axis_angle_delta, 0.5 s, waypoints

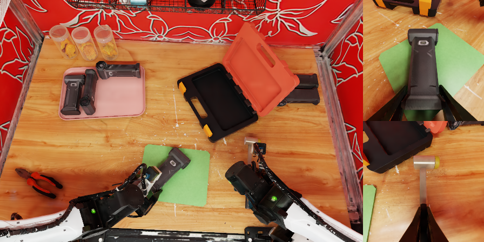R 197 -226 50, 61 -12 -78, -15 -99 4, 12. L 153 75 23, 52 -51 -69, -70 -72 0, 62. Camera -2 -4 852, 41 -1 -91, 0 -100 2

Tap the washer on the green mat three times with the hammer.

right position: -0.1 0.1 -3.2; rotation: 0.97 -0.25 -0.02 0.7; gripper: 0.0
left position: -0.2 -2.4 7.1; rotation: -0.25 0.94 0.25 19.8; gripper: 2.2
